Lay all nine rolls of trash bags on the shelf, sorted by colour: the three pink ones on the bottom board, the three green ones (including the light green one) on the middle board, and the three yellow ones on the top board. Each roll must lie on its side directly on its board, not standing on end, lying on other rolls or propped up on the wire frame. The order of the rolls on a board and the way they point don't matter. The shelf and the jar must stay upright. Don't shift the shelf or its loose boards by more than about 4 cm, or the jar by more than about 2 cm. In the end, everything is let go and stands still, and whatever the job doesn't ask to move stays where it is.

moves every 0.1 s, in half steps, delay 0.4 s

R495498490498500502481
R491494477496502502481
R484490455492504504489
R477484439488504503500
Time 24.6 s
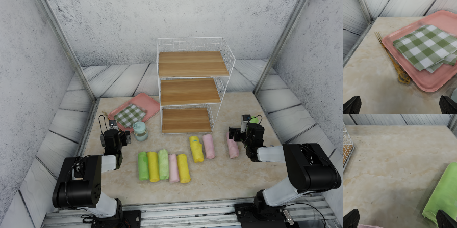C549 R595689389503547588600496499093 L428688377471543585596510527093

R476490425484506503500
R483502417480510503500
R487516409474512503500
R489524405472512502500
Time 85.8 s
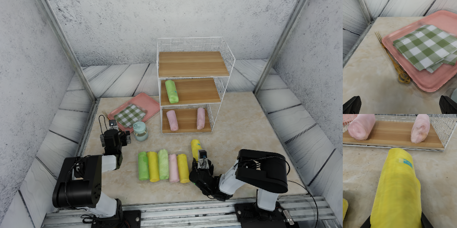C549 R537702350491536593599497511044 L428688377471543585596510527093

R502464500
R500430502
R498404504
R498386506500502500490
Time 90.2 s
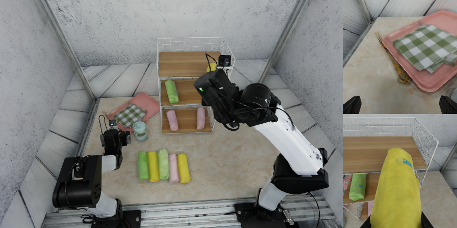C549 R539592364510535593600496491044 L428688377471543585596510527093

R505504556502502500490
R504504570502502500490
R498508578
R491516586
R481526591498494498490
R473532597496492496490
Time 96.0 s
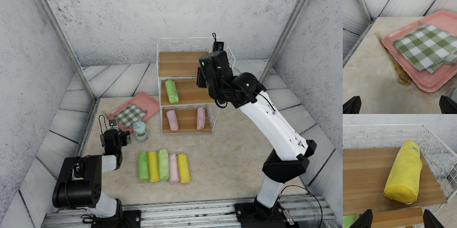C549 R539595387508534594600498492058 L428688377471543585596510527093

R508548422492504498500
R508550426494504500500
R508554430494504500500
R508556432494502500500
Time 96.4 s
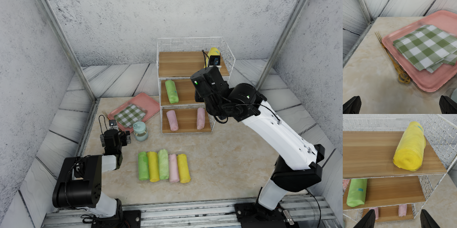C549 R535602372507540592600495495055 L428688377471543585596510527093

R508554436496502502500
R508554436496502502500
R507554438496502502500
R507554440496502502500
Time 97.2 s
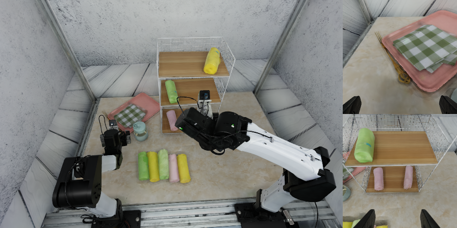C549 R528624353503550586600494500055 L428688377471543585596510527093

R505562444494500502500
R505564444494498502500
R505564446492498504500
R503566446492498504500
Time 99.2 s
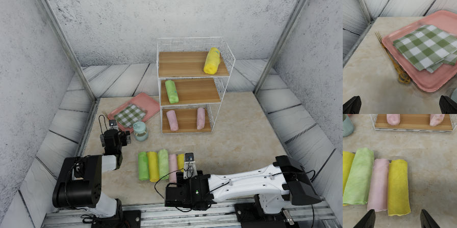C549 R518676321493567574600500509055 L428688377471543585596510527093

R516530499500498492500
R518528501501498490500
R518528501501498490500
R518528501501496488500
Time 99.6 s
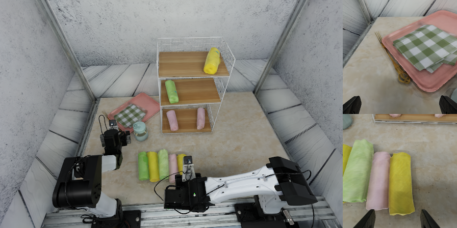C549 R516681320492568573600502509055 L428688377471543585596510527093

R520524501501496488500
R522518501501498488500
R524514501503498488500
R524512503503500488500
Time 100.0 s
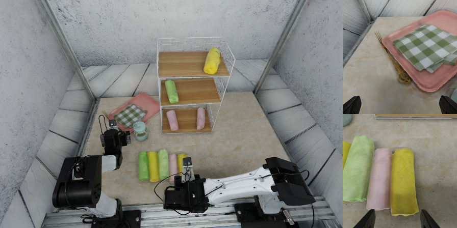C549 R515685320491568572599503510055 L428688377471543585596510527093

R526512503503500486500
R526510503503500486500
R524508503503498488500
R520504503503500490500
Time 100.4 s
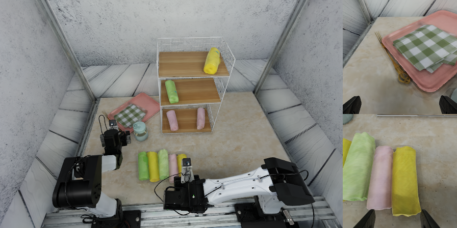C549 R515686320490569572599504510055 L428688377471543585596510527093

R512500503502500494500
R504494502
R500494502
R500494502
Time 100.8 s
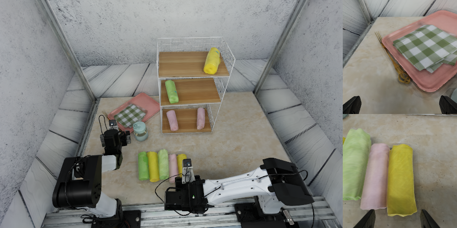C549 R517687320492569572599500511055 L428688377471543585596510527093

R498494502
R498494502
R498494502
R498494502
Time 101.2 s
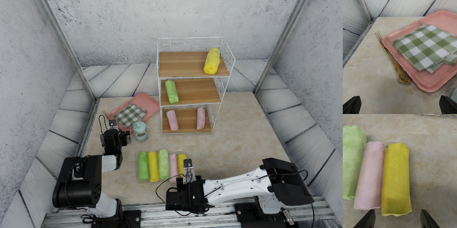C549 R518688320494569572599497511055 L428688377471543585596510527093

R498496502
R498496500
R498496500
hold
hold
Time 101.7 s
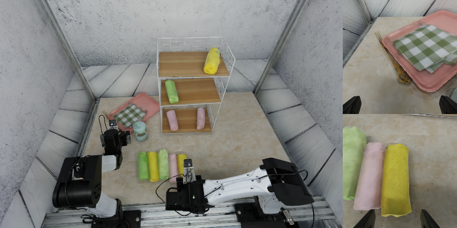C549 R518688320494568573599497511055 L428688377471543585596510527093

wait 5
R495510512500498502505
R495524526500498502505
R496544538
R498558542
R492562530500490498500
R491566516500486498500
R494560504506480498500
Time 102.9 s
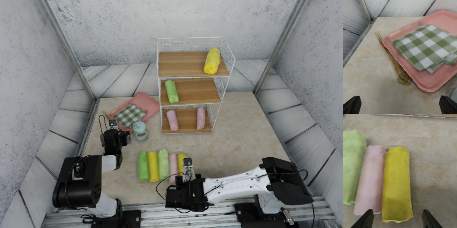C549 R518689324494568573600499509059 L428688377471543585596510527093

R496550498510476499500
R496538500518476501500
R492526500524478503500
R486510501530484508500
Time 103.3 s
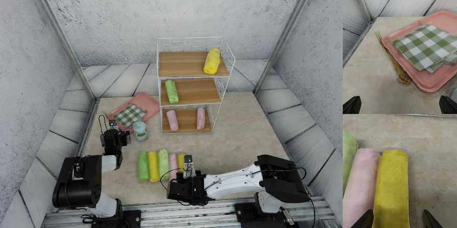C549 R519695328492567574599499512059 L428688377471543585596510527093

R482500499531486512500
R482502499533492512500
R488508499536496508500
R490510499534498508500
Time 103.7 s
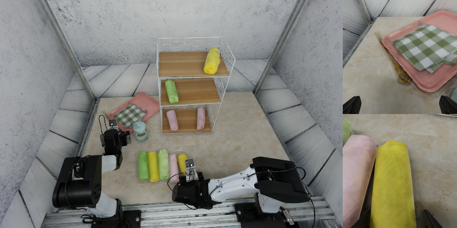C549 R521701329485560579598496522059 L428688377471543585596510527093

R494508500534498508500
R496504500532498510500
R494502498528498510500
R494502496522498507500
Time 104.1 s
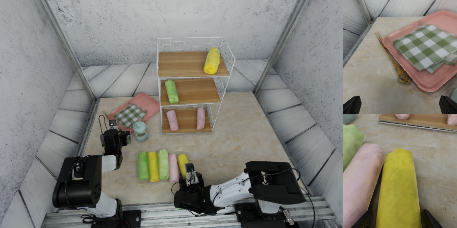C549 R520701329480547586597497524059 L428688377471543585596510527093

R494500496516498507500
R496504496510498505460
R500508496506498500460
R500510494504496498460
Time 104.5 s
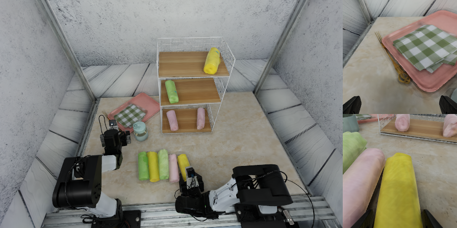C549 R520701329478534592597496524059 L428688377471543585596510527093

R502512494502496498461
R502510494502498498461
R500510496500498498461
R500486496
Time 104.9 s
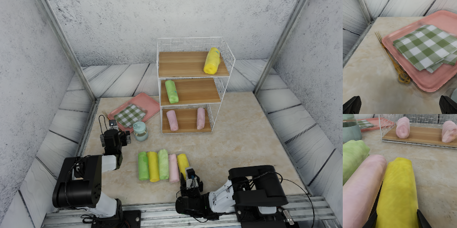C549 R519700329477528593597498524041 L428688377471543585596510527093

R500464496
R500422502
R498382508498500500490
R495358520496504500490
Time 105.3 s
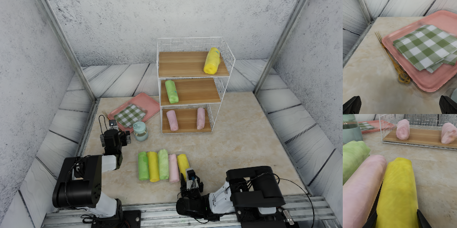C549 R519700329477526594597498524041 L428688377471543585596510527093

R494354530496506498490
R504360542496510492490
R511368549495510486490
R513368551493510486490
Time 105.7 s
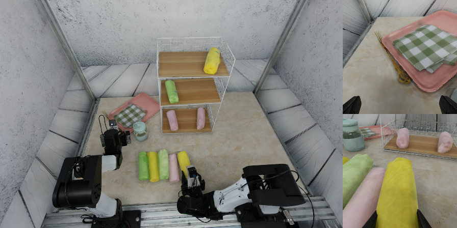C549 R519689329476526594597498525041 L428688377471543585596510527093

R513364549493508488490
R517362551493508490490
R519362551492508492490
R521360551492506492490
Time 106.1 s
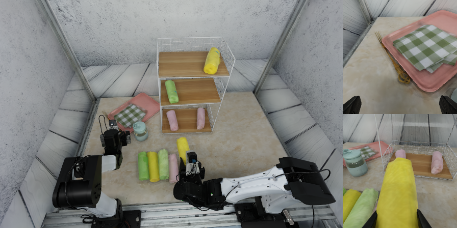C549 R517663336483526595598500518041 L428688377471543585596510527093

R523358549492506494490
R525360549494506494490
R525364551494506494490
R523376551492504492490
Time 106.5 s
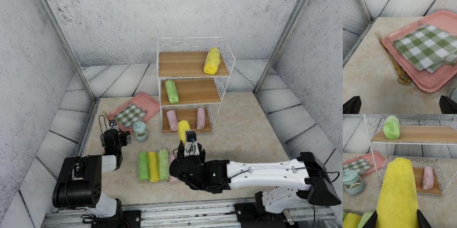C549 R517644343489527596599498512041 L428688377471543585596510527093

R521380553493502490490
R525384551494500492490
R527386550494500494490
R526408540494498494490
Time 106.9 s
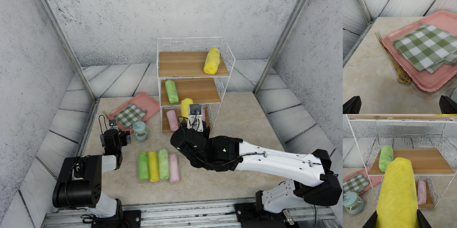C549 R519616353494526596600500506041 L428688377471543585596510527093

R522428531496496494490
R517468515494494492490
R512488507494494494490
R506496502494496498490
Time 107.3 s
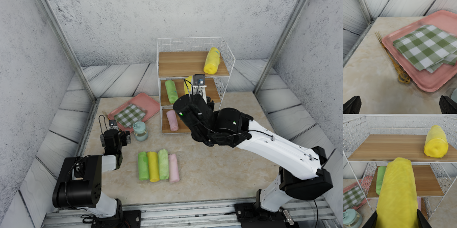C549 R521596362498525597600500502041 L428688377471543585596510527093

R506494502496496502490
R508490502498496506490
R510488501498496508490
R510488501500498508490
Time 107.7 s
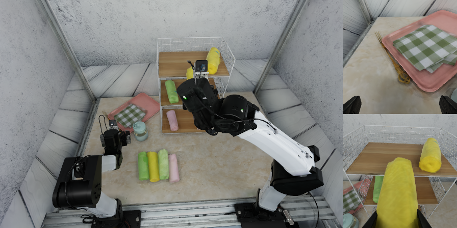C549 R522593364498527596600495503041 L428688377471543585596510527093

R510486499500500506490
R508484496502500506490
R510484497502500506490
R506494498
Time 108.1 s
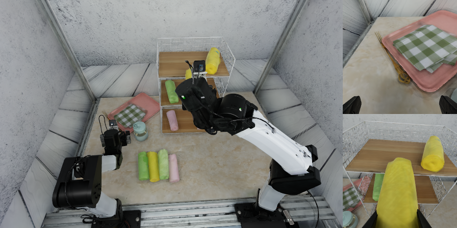C549 R522594365497529596600494504041 L428688377471543585596510527093

R504496498
hold
hold
hold
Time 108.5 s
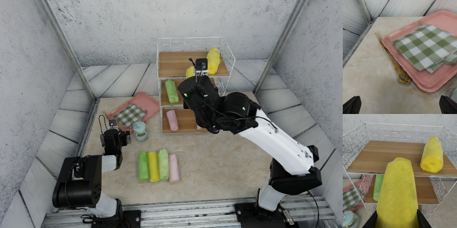C549 R522592364496529596600496505041 L428688377471543585596510527093

hold
R499502518
R496502536
R495504562502498500490
R488506577502494498490
R477510587502492496490
R467514590502490496490
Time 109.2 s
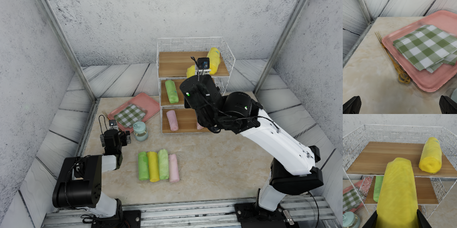C549 R523592365497528596600497504041 L428688377471543585596510527093

R459518594500488494490
R459518594500488496490
R465510590502490498490
R469508580502490498490
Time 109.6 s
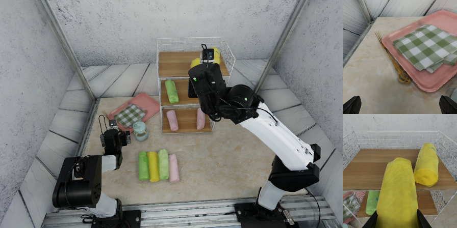C549 R527591378498527596600499502041 L428688377471543585596510527093

R471506558502492498490
R471512550500492498490
R471518544500492496490
R475522545498494496490
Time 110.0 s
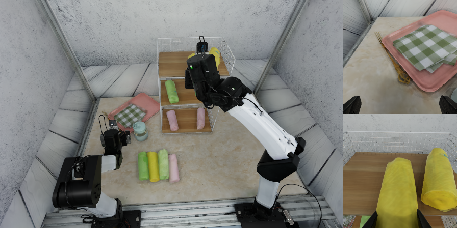C549 R525593392497528596600498503041 L428688377471543585596510527093

R478522535498494496490
R478522531500494496490
R480524527498494496490
R482524529500496496490
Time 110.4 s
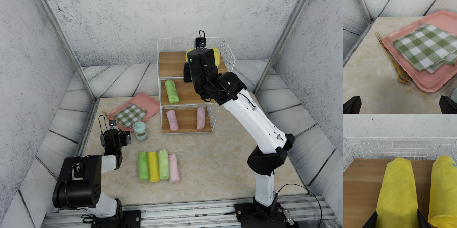C549 R524593397496527596600499504041 L428688377471543585596510527093

R484518527
R482524527
R480530527
R481528523498496496490
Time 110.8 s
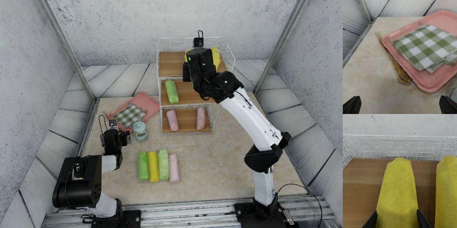C549 R524595401495527596600499505041 L428688377471543585596510527093

R483516517500496498524
R485516513498496496524
R485516513498496496522
R485518513498496496500
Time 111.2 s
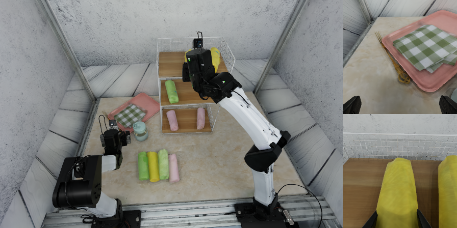C549 R523597403496527596600499505041 L428688377471543585596510527093

R485518513498496496500
R485516511
R487518509
R492514508
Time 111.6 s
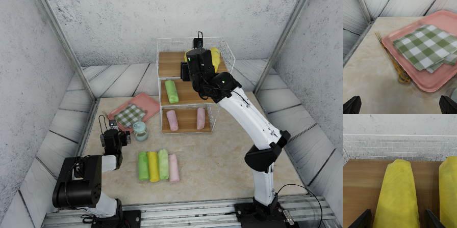C549 R523597403495527596600499505064 L428688377471543585596510527093

R496506504
hold
hold
hold
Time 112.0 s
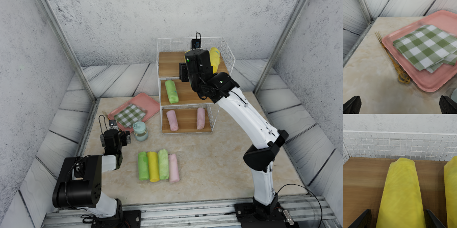C549 R521599405494528596600497507064 L428688377471543585596510527093

R501490486
R501484474
R503478450
R508472428
R511470406
R518462395
R526466393502504504500
R528478397500508504500
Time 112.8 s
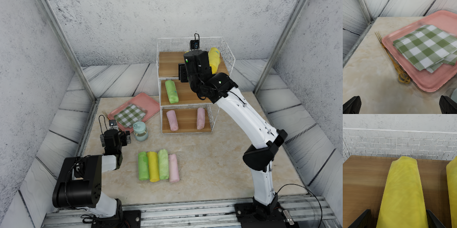C549 R521599403494528596600496507064 L428688377471543585596510527093

R521504403496508502484
R515522407492508500484
R513542413488508497491
R515548417488508499500
